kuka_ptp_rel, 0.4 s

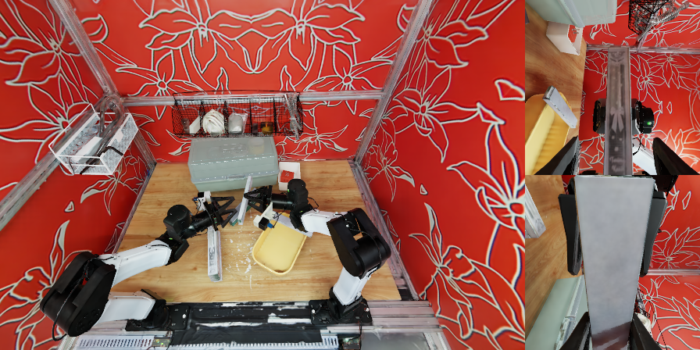R joints 24 97 46 49 -56 -90, 326 -5 224, 17 98 -1, 3 1 100, 33. L joints -27 77 26 48 31 -91, 298 50 222, 52 -85 -4, 5 -2 100, 66. Camera -134 -63 859, 67 0 -74, -3 -100 -3

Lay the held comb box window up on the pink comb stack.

R: PTP_REL {A1 -0.03, A2 0.25, A3 0.15, A4 -0.19, A5 -0.12, A6 -0.10}
R: GRIP(25.6)
L: PTP_REL {A1 -2.37, A2 2.16, A3 0.94, A4 1.68, A5 -3.10, A6 -0.33}
L: GRIP(66.1)
